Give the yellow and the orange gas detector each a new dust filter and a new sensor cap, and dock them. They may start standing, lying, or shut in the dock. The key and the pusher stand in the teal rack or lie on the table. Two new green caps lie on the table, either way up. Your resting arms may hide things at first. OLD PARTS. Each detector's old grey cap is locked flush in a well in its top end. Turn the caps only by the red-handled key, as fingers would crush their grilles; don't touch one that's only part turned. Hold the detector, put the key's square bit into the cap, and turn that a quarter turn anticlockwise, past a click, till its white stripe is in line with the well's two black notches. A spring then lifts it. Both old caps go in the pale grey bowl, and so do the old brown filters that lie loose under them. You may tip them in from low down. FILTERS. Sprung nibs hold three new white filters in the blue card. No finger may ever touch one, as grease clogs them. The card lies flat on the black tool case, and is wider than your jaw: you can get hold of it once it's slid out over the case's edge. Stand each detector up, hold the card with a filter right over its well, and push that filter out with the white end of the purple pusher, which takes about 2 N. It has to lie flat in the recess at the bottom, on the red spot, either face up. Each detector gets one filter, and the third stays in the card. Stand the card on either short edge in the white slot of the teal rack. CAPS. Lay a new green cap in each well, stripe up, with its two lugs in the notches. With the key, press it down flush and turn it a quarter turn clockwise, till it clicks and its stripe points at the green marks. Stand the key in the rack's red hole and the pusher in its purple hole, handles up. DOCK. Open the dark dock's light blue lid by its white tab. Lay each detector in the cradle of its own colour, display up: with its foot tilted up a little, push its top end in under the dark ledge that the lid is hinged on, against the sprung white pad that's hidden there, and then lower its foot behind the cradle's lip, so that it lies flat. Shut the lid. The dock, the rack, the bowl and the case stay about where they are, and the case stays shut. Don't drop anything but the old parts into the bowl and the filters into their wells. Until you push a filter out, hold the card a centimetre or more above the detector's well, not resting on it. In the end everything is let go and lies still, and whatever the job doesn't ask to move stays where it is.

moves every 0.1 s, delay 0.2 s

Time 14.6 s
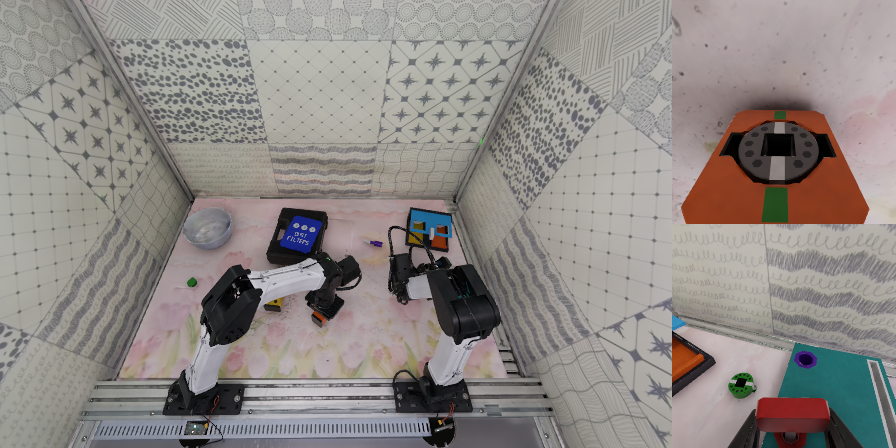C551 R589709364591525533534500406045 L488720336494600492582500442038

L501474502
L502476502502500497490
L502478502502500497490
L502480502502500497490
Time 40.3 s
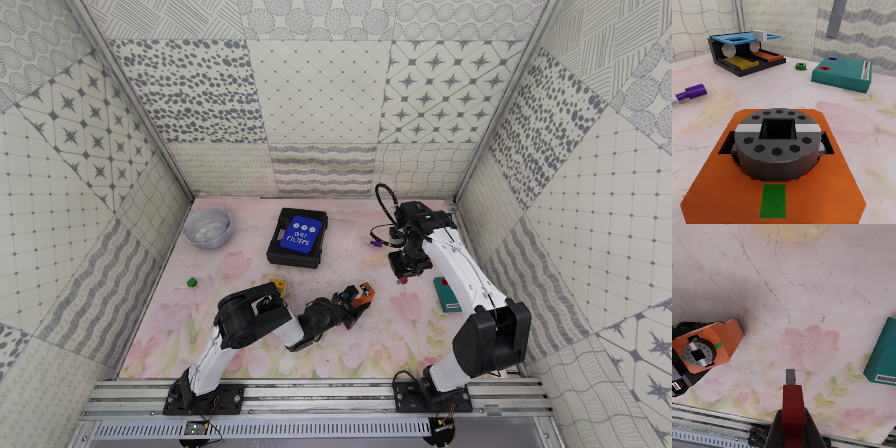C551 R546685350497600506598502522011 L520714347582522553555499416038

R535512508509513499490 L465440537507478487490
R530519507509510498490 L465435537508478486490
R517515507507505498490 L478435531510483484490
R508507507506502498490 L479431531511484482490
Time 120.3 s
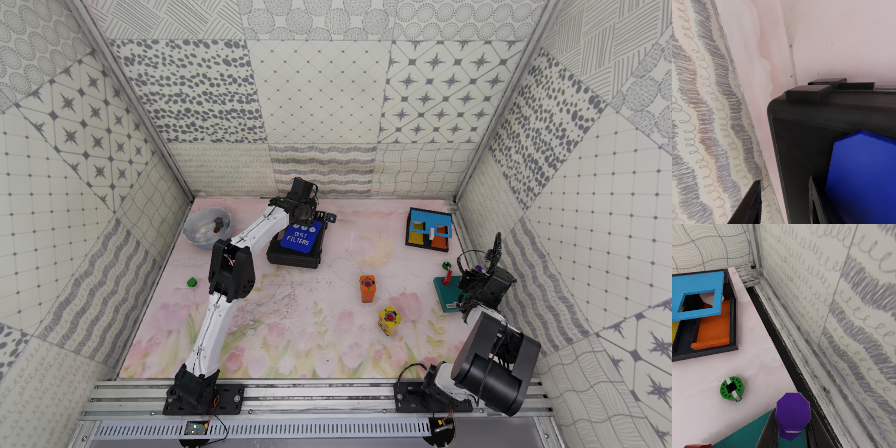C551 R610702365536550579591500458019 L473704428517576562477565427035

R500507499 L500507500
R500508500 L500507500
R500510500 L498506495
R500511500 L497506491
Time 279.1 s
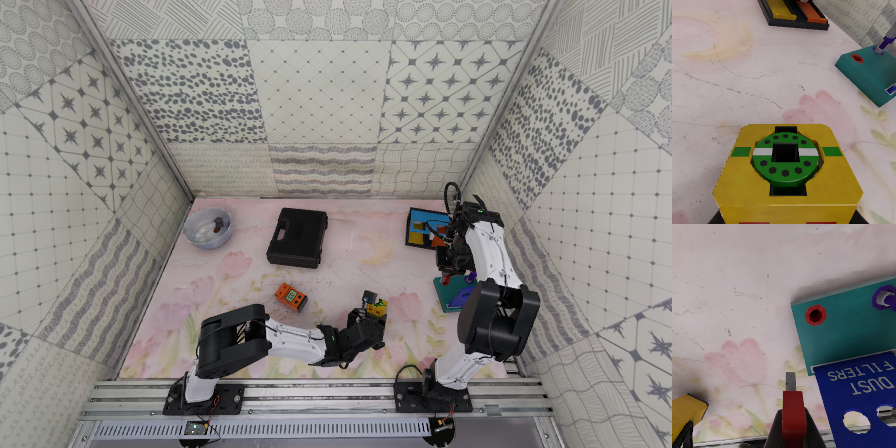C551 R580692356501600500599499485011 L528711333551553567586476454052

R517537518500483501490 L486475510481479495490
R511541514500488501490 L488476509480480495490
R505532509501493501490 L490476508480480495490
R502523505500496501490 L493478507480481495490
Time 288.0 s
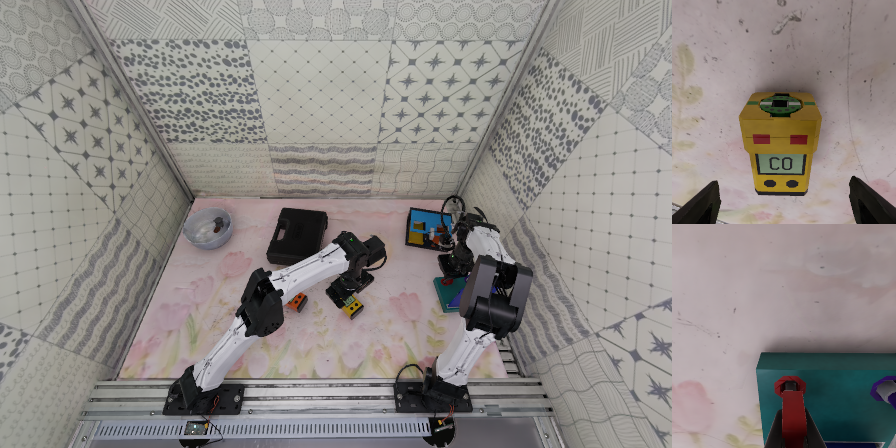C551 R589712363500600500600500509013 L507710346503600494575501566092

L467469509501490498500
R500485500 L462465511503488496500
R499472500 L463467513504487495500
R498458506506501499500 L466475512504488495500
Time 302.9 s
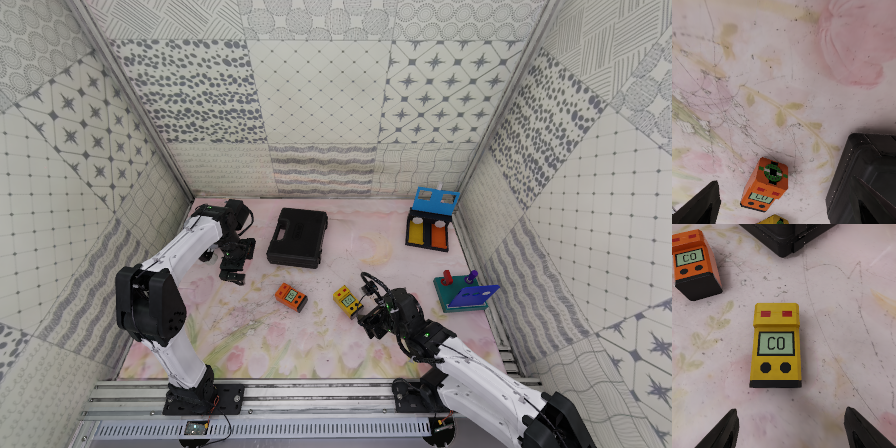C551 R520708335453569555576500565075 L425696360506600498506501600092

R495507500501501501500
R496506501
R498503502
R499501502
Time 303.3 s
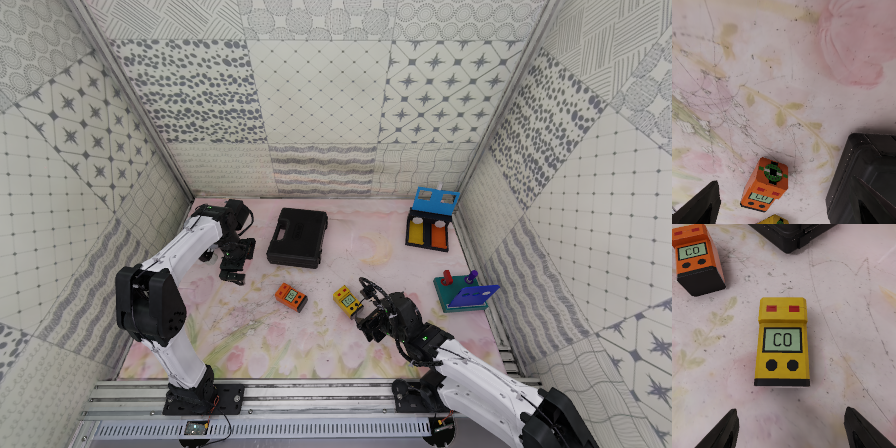C551 R519710334452568555575500566075 L425696360506600498506501600092

R498499503
R499499502
R499500502
R499500502
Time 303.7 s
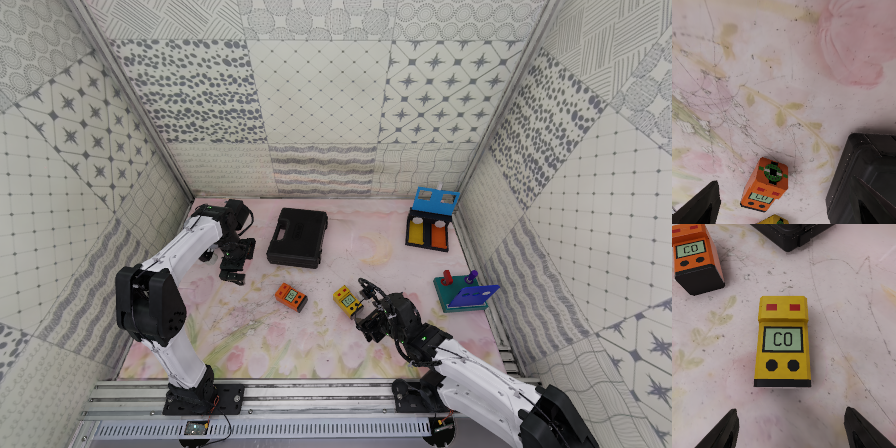C551 R519711334452568555575500566075 L425696360506600498506501600092

hold
hold
hold
hold
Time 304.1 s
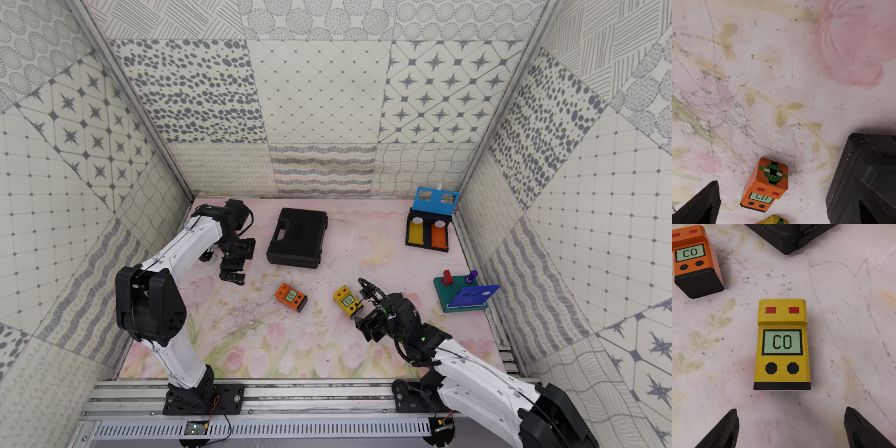C551 R518710334452567556576500565075 L425696360506600498506501600092

hold
hold
R496502502
R493503504500499500500
R486506510501499501500
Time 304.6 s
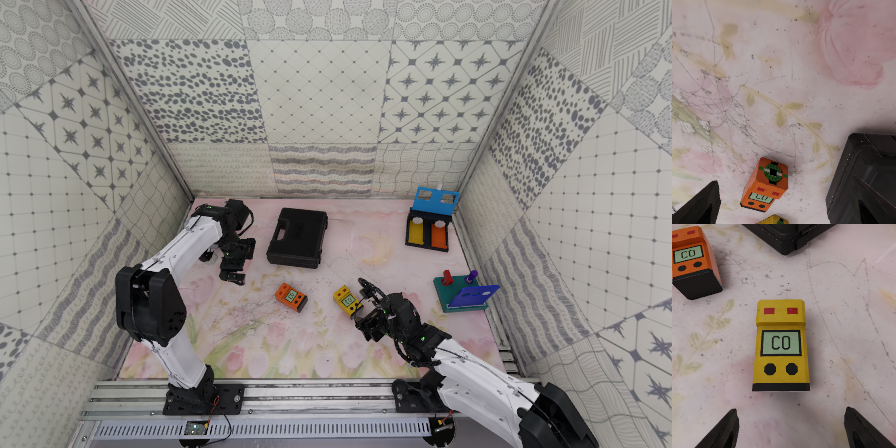C551 R518710334452567557576500564075 L425697360506600498506501600092

R481507515502499501500
R479507520503499502500
R478505524505500503500
R479498526507500505500
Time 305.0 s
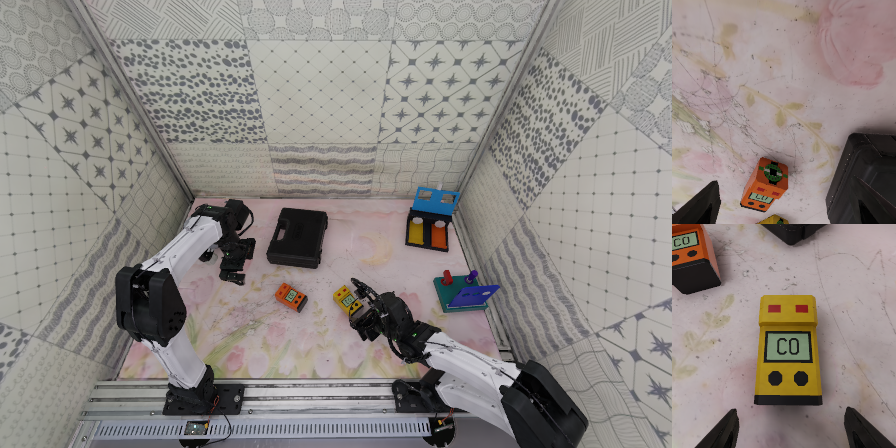C551 R515716335454571554575500566075 L425697360506600498506501600092

R480496525507500506500
R484492520507500506500
R487491516506500505500
R491491512505500505500
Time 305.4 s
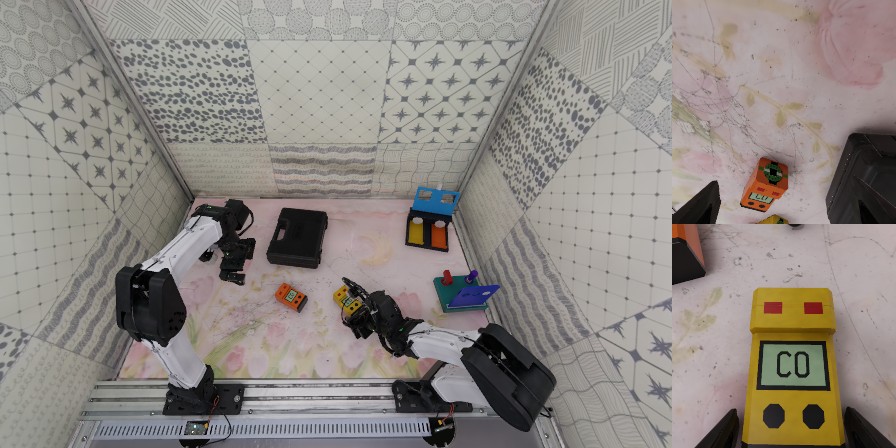C551 R512722339454571553575499566075 L425697360506600498506501600092

R493494509504500503500
R495495507503500503500
R496496505
R497497504
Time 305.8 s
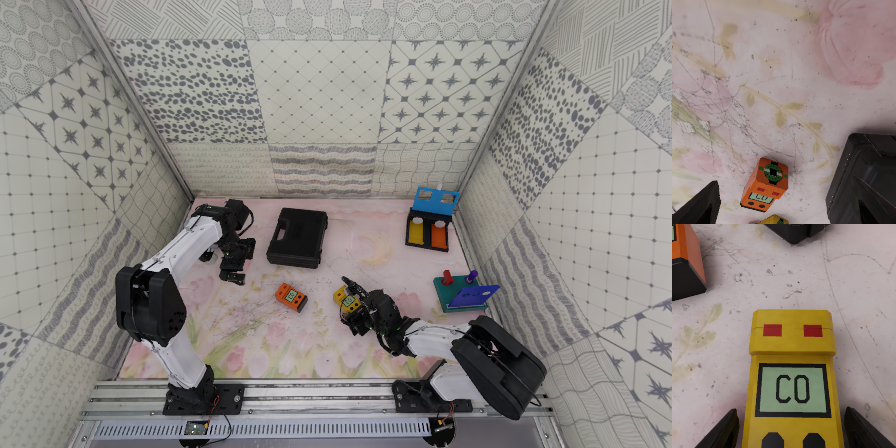C551 R510722342452568556575499566075 L425697360506600498506501600092

R499498502
R499499502500500500464
R499499501500500500465
R499499501500500500480
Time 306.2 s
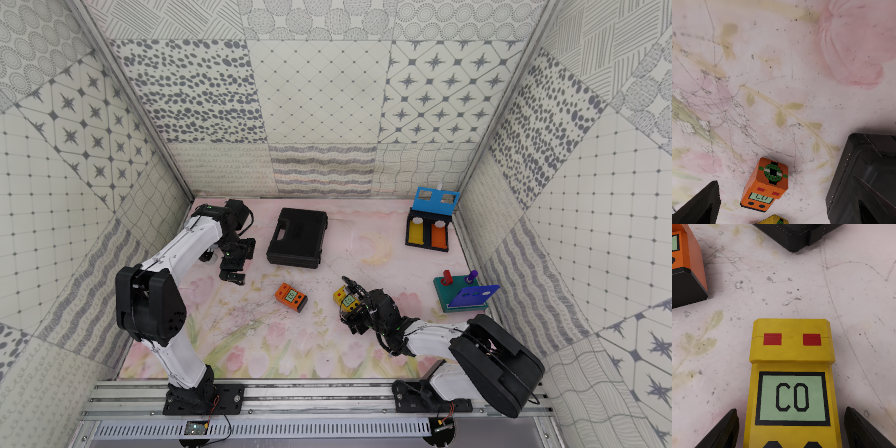C551 R509721342451566557575499566067 L425697360506600498506501600092

R500499501500500500488
R500499501500500500488
R500499501500500500488
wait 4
R499485501
R500471502
R510467511500504500490
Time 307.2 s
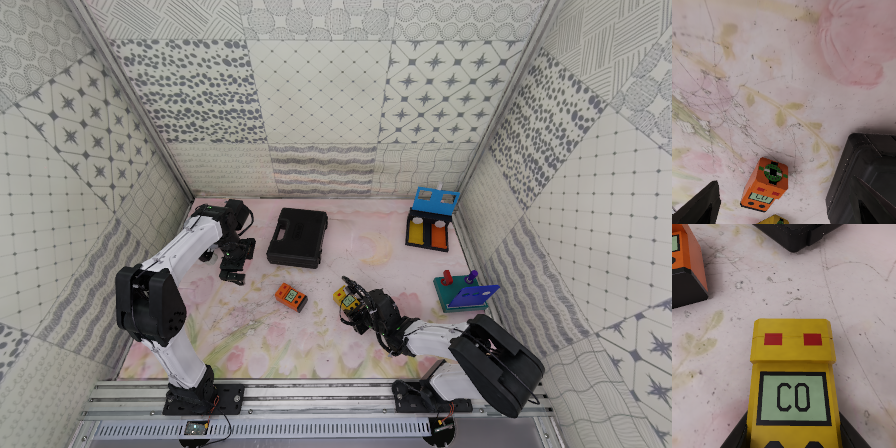C551 R509721342451566557575499566052 L425697360506600498506501600092

R518469520500508501490
R528482526498511500490
R530492525497511499490
R528492526498510499490
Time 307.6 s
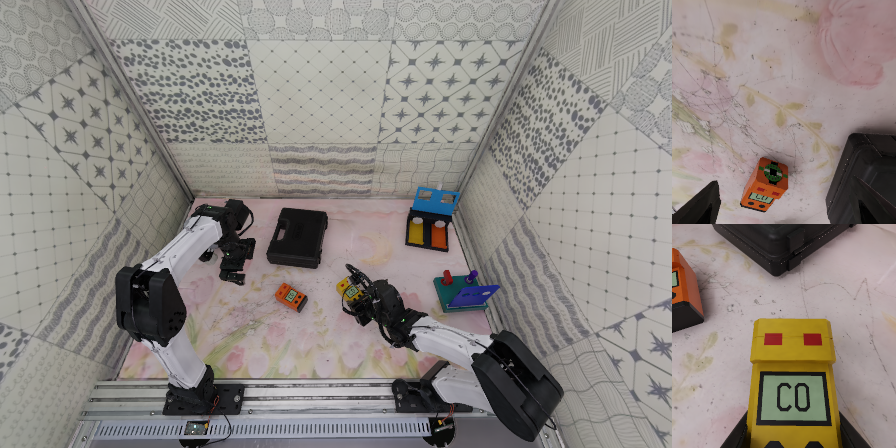C551 R513712347455566560580500560052 L425697360506600498506501600092

R525490528499510500490
R524488531500510501490
R524488531500510501490
R525488531500509501490
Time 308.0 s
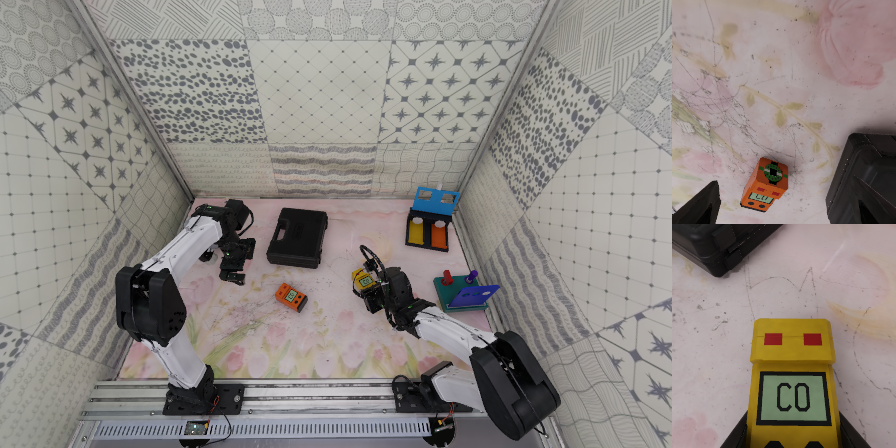C551 R524712355466570563588500547052 L425697360506600498506501600092

R525488531500509501490
R525488531501510501490
R525488531501510501490
R525488532500510501490
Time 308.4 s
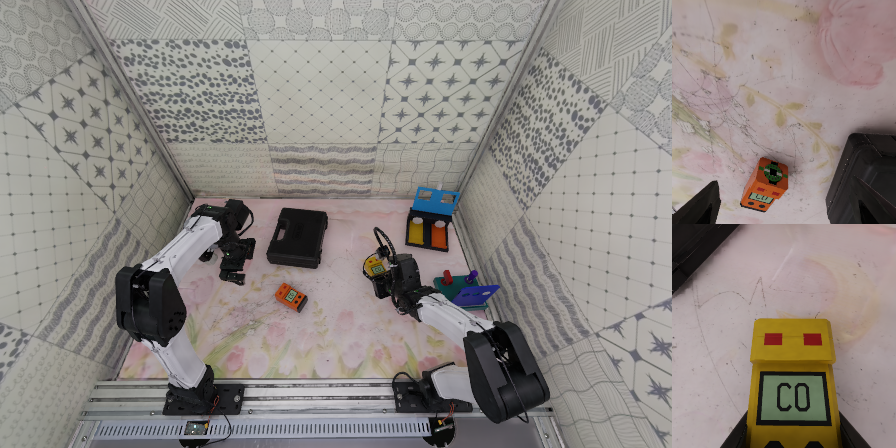C551 R533710365476572565594501534052 L425697360506600498506501600092

R527488533500511500490
R527488533500511500490
R528489532501512500490
R530490531500513500490
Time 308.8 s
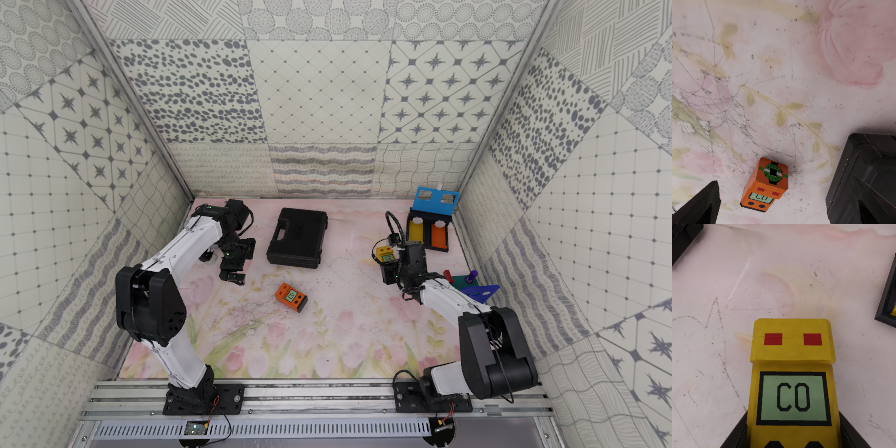C551 R542708375484574566597501523052 L425697360506600498506501600092

R532490532500514500490
R532489532500514500490
R533489532500514500490
R533490531500515499490
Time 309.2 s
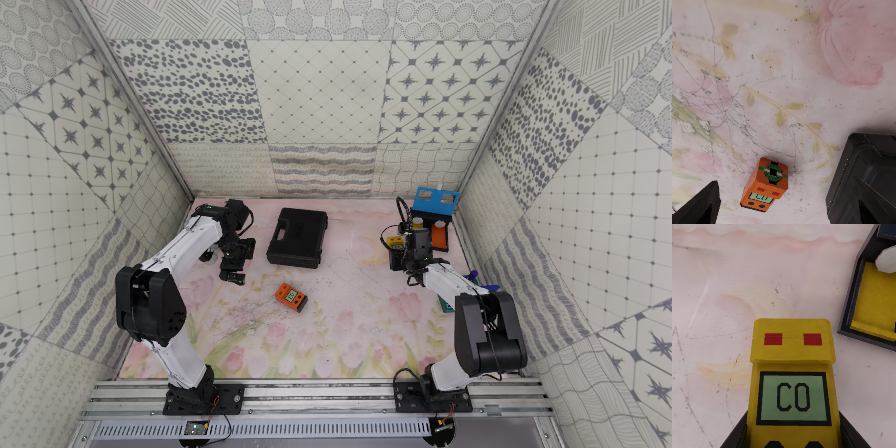C551 R551706384492575565599501511052 L425697360506600498506501600092

R533491531500515499490
R533491530499515499490
R533491529499515499490
R525492521500511499490
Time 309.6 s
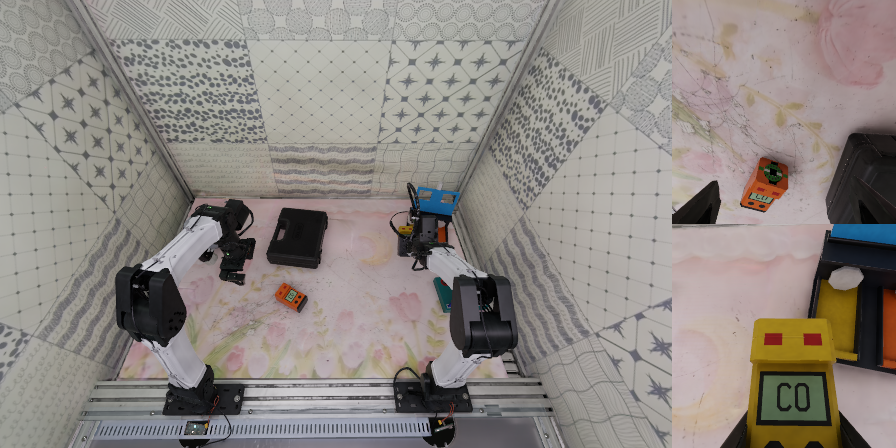C551 R560704394501576565600501497052 L425697360506600498506501600092

R522498518500510499490
R518503516500508499490
R518505518500507499490
R516502515501506499490
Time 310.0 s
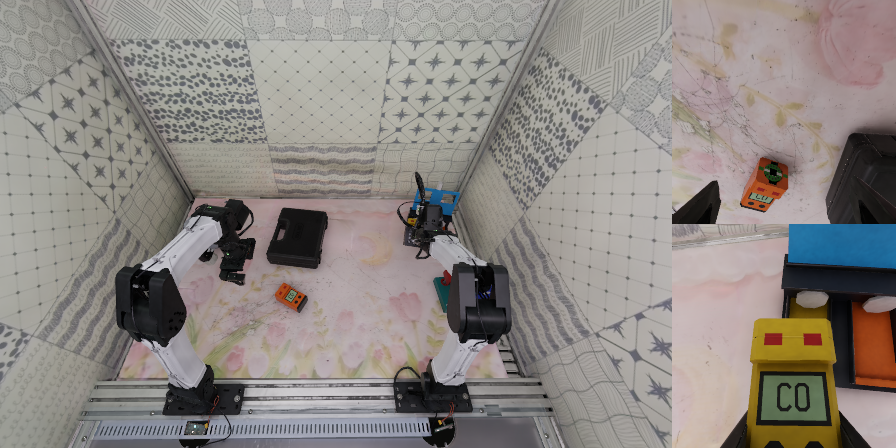C551 R567703401508577563599501487052 L425697360506600498506501600092

R512501513502505499490
R509500512502504499490
R507501512503503499490
R507502512503502499490
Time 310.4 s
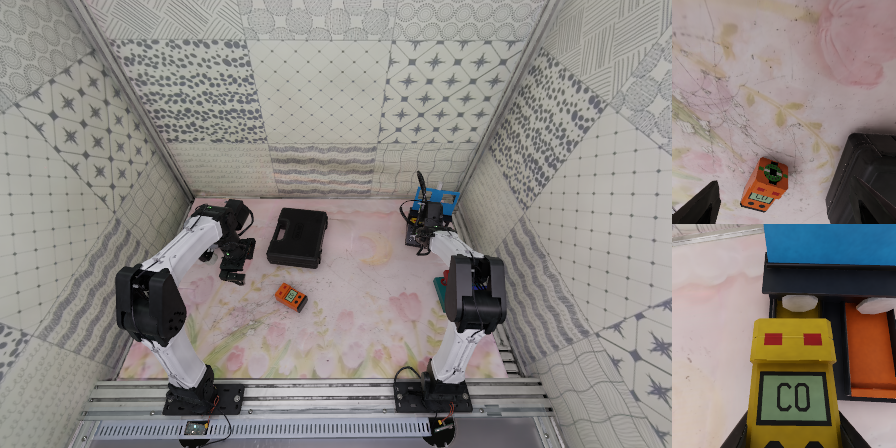C551 R570707404511579561598500483052 L425697360506600498506501600092

R507501511503502499490
R507500513504502499490
R507498515505502499490
R506495514506502499490
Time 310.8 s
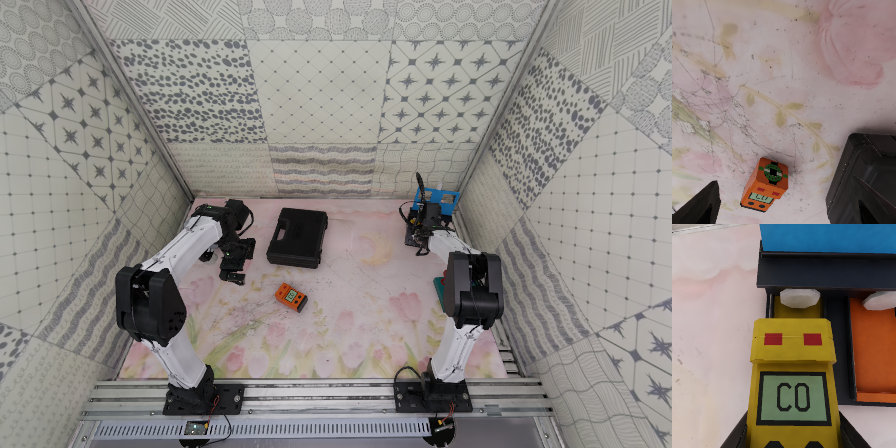C551 R571710405511580558598500482052 L425697360506600498506501600092

R506492513506502499490
R505490511506502499490
R506491510506502499490
R506491510505502499490
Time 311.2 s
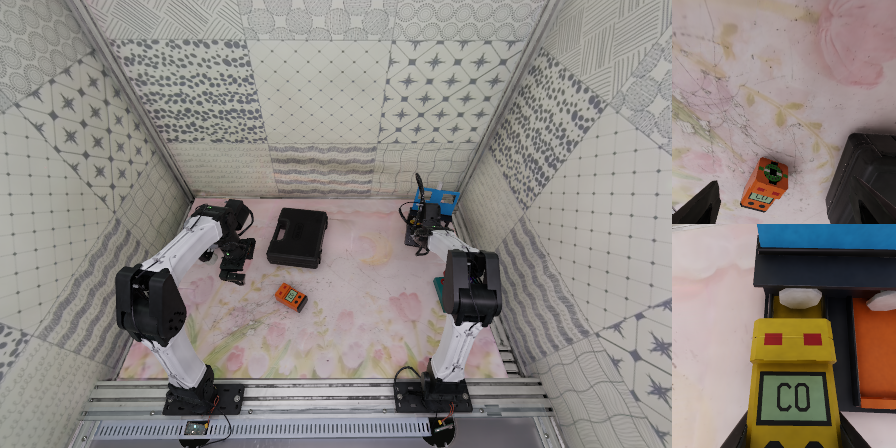C551 R571711406511580559598500482052 L425697360506600498506501600092

R506491510505502499490
R505492508504502499490
R503495506503501499490
R501498503
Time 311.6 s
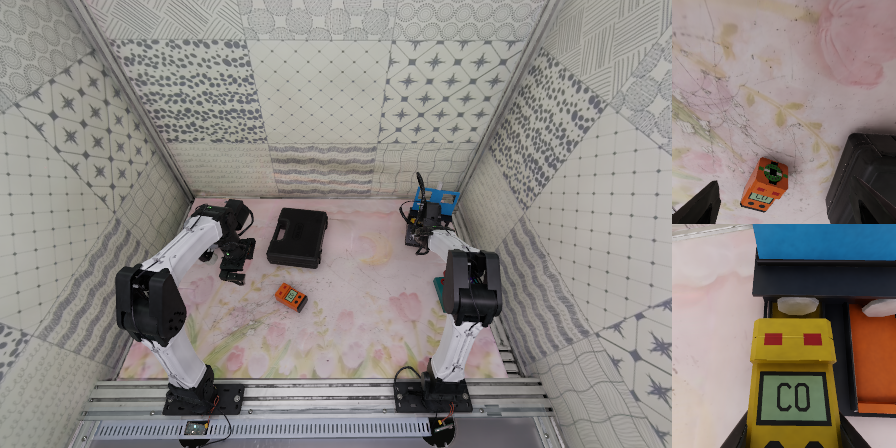C551 R572710407512579560598500481052 L425697360506600498506501600092

hold
hold
hold
hold
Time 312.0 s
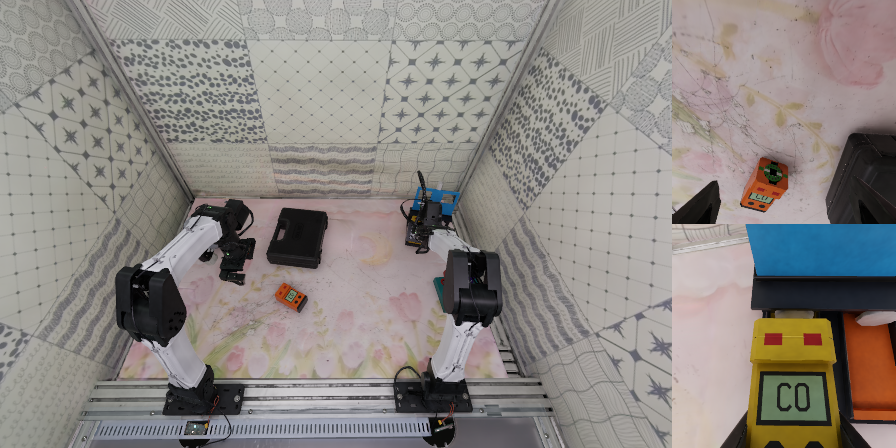C551 R572709409513577562598500480052 L425697360506600498506501600092

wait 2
R501504501501500500490
R502507503501501499490
R503510504
R504512502501501499490
R503510501
R502506500
R502505498
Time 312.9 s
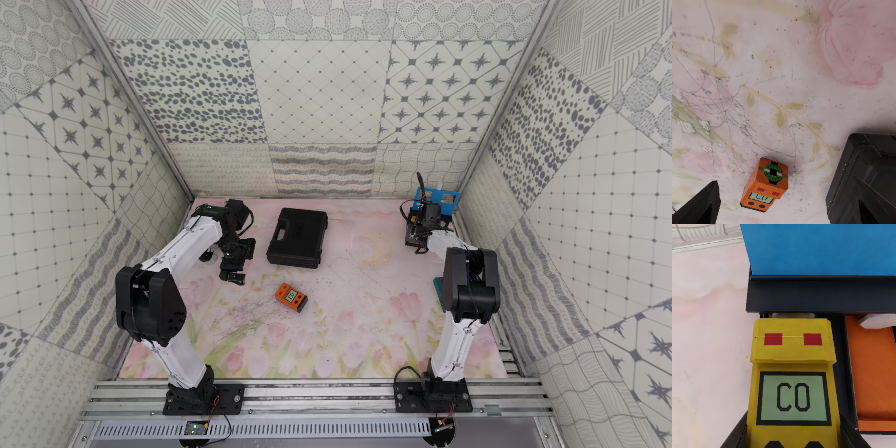C551 R573711410514576563598499480052 L425697360506600498506501600092

R501507496
R501507495
R501510495
R500511496
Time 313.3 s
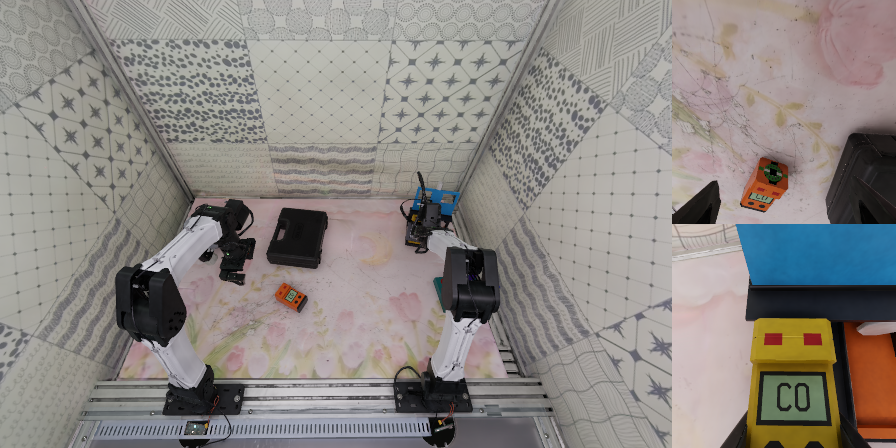C551 R573711411514575565598500479052 L425697360506600498506501600092

R500510498
R500508500
R500505500
R500502500
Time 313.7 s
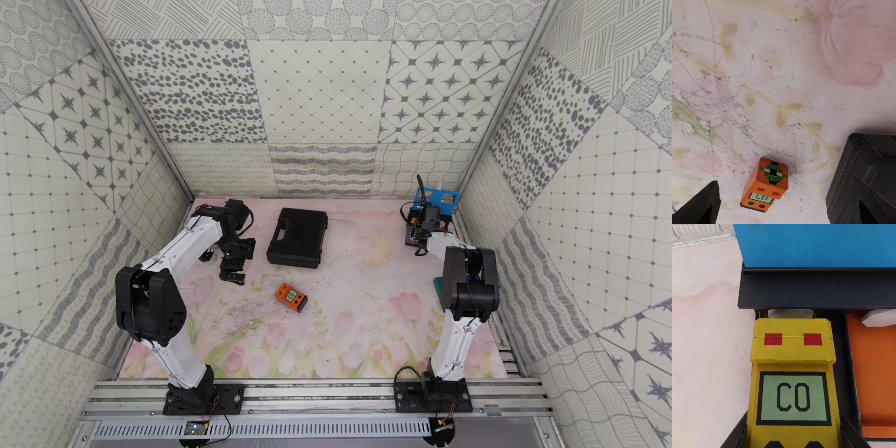C551 R573714410514576563598499479052 L425697360506600498506501600092

hold
hold
hold
hold
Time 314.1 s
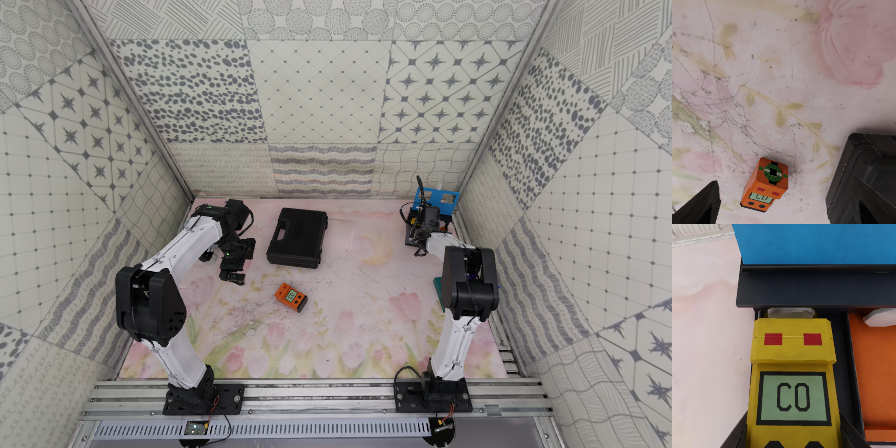C551 R573715410514576564598499479052 L425697360506600498506501600092

R500502499
R500502500
R501502503
R502502506
R502502510
R503500513
R502500513
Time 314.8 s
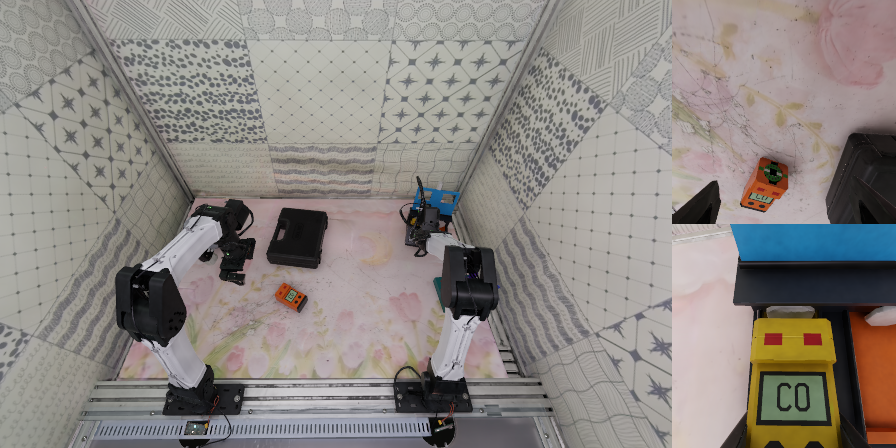C551 R574715411514576564598499479052 L425697360506600498506501600092

R502500510
R501500507
R501500507
R501500506
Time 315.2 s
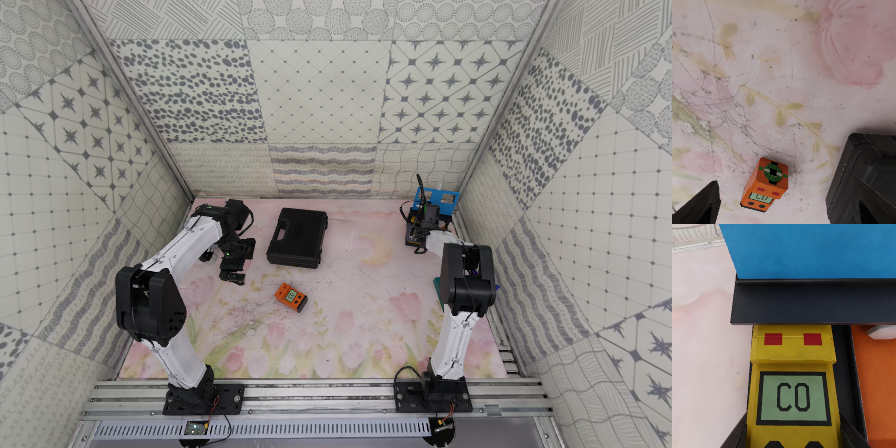C551 R574716414515575564598499479052 L425697360506600498506501600092

R501500505
R501500504
R501500504
R500503503504500499490
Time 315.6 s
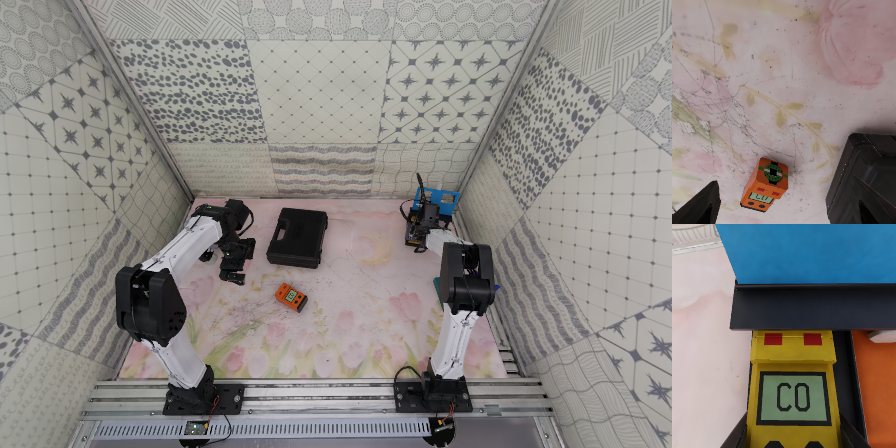C551 R574715415515576564598499479052 L425697360506600498506501600092

R500505500509500498490
R500507499513500498490
R499508498514500497490
R499505497510500498490
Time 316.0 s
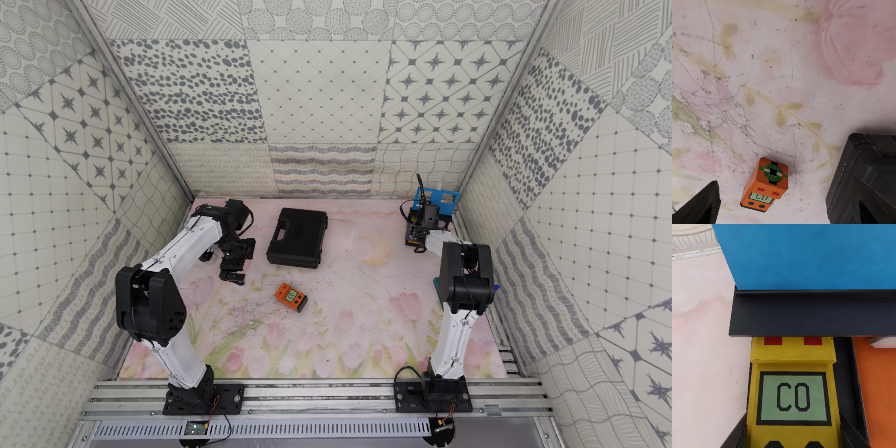C551 R575716416515573567598499479052 L425697360506600498506501600092

R499503496505500499490
R499502496
R499502496
R499502496
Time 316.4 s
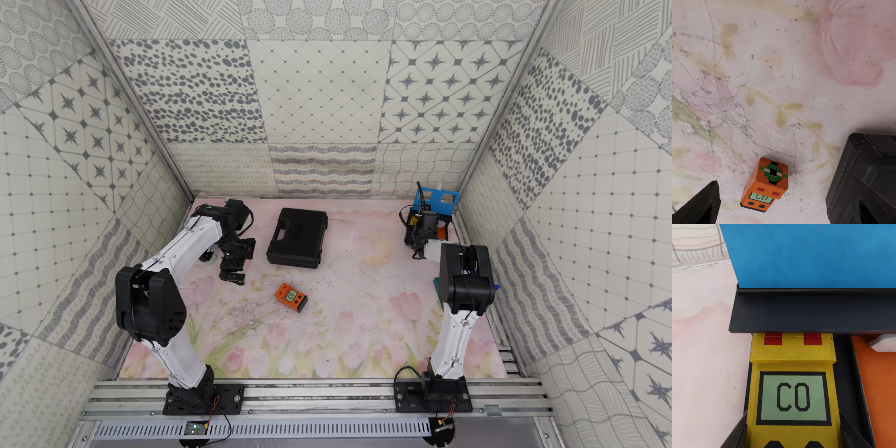C551 R575717416516566574598500479052 L425697360506600498506501600092

R499502496
R499502496
R499502496
R499502496
R499502496
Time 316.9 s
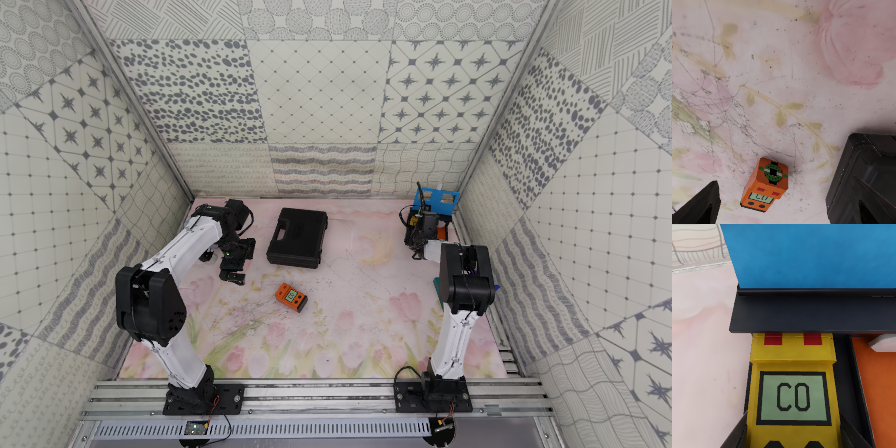C551 R575717416516565574598500479052 L425697360506600498506501600092

R499502496
R499502496
R499502496
R499502496500500500514
R499502496500500500514
R499502496500500500512
R499503496
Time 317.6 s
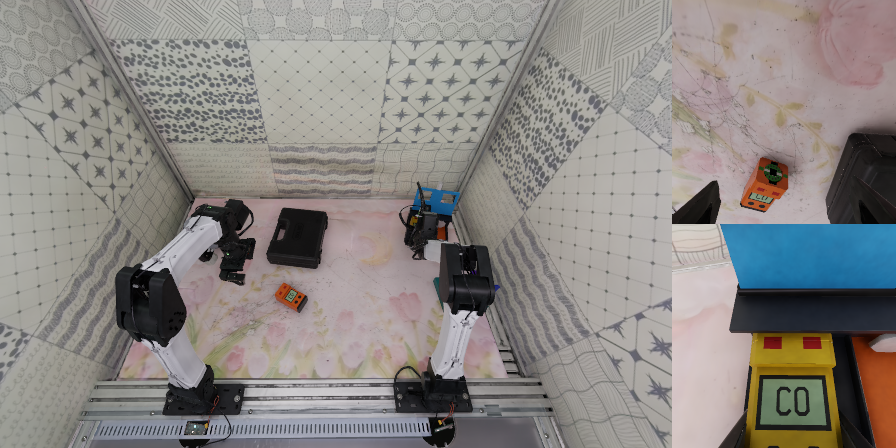C551 R575717416516565575598500479059 L425697360506600498506501600092

R499501496
R499500498
R499499498
R499499499
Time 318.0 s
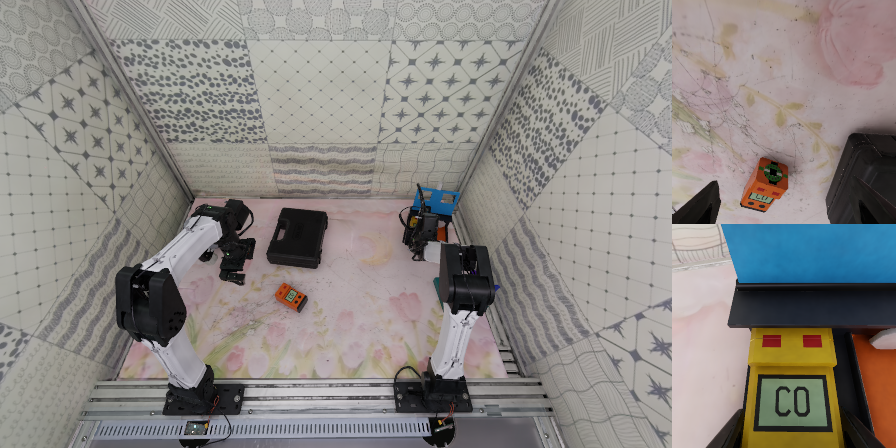C551 R575718416516565575598500479065 L425697360506600498506501600092

R497494492
R496488486
R494478477
R493470472
R484456472501497500500
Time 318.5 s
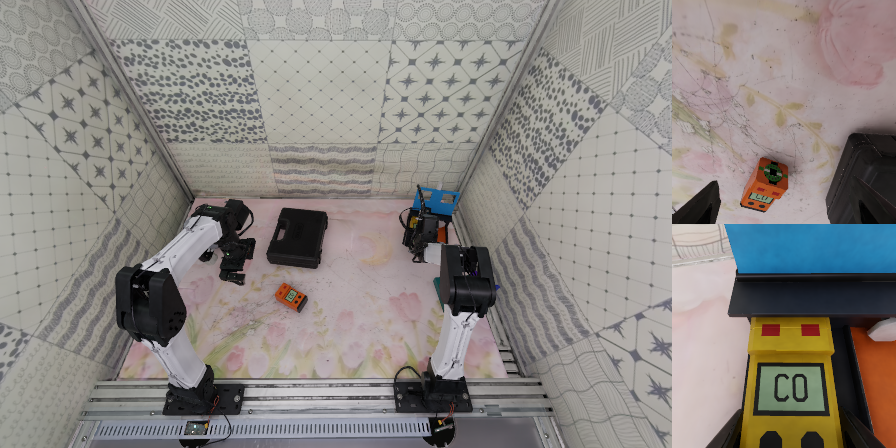C551 R575718413516565574598500479065 L425697360506600498506501600092

R474446474501493500500
R466456476500489500500
R463471476498487500500
R461495473495486500500
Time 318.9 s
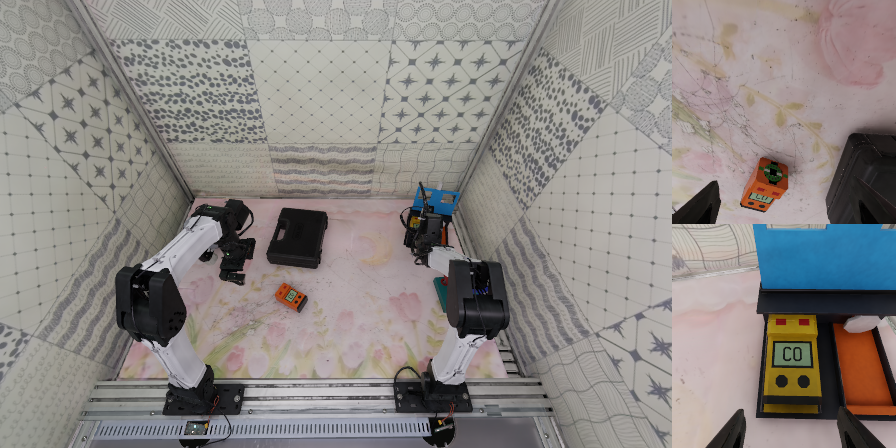C551 R571703405515563576598500481065 L425697360506600498506501600092

R459509471493484500500
R457510472495483500500
R456505474497482500500
R456499477500482501500
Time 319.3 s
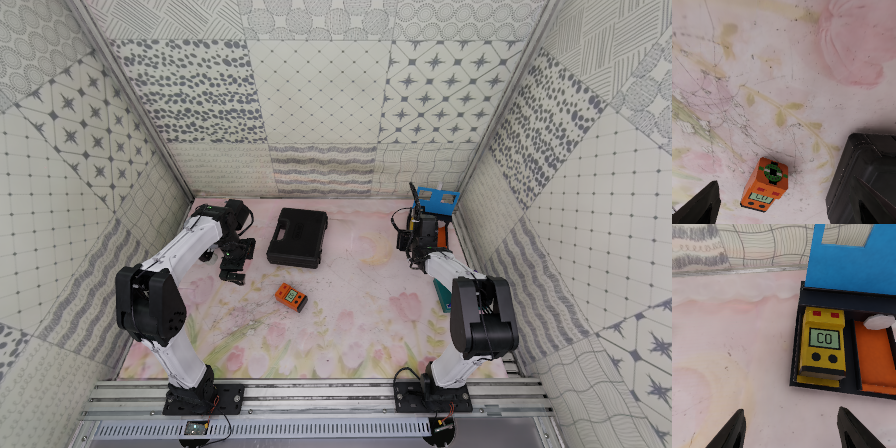C551 R560700397507564576600498493065 L425697360506600498506501600092

R456498478500482501500
R457498478501483501505
R457498478501483501505
R457498478501483501500
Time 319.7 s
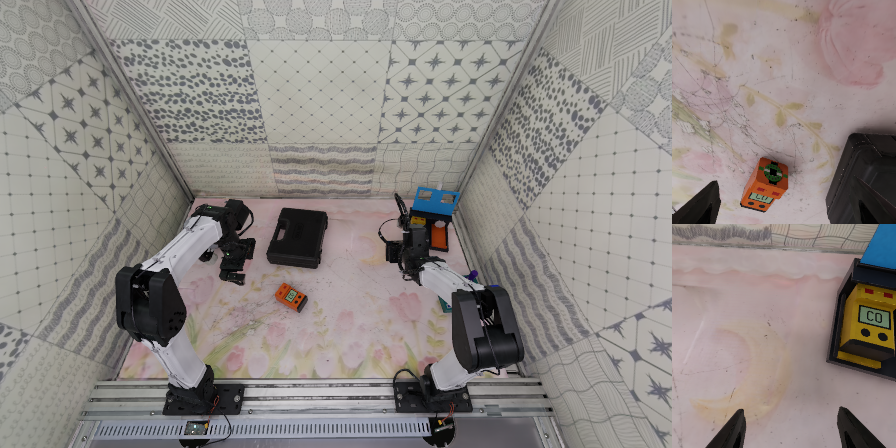C551 R548702389495567574600498508066 L425697360506600498506501600092

R457497479502483502500
R457497479502483502500
R457497479502483502500
R457496479502482502500
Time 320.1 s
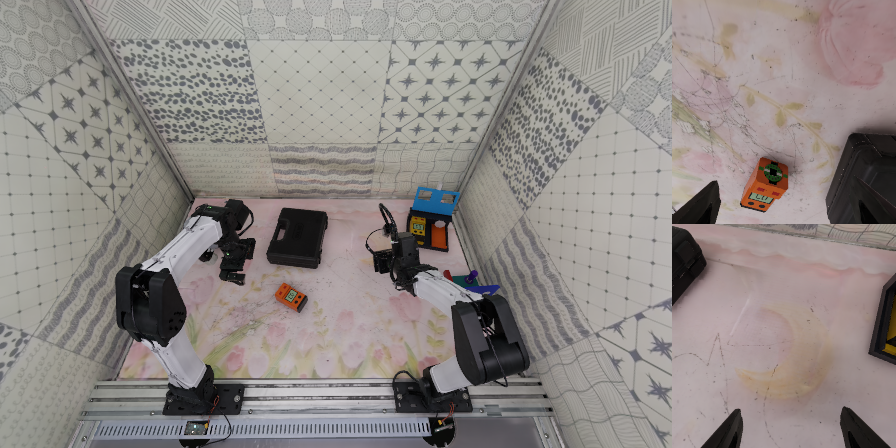C551 R536704381484568572597498523069 L425697360506600498506501600092

R457496479502482502500
R457496478502483502500
R456497477501483502500
R457498477501483502500
